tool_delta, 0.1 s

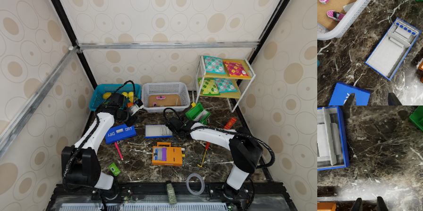R 134 808 405, 4 93 36, 100 -3 -4, 19. L -126 689 471, 49 78 39, 61 2 -79, 37. Camera 875, 0 77 64, 100 0 0

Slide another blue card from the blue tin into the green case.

R526470500506515499499 L499508495496501501501
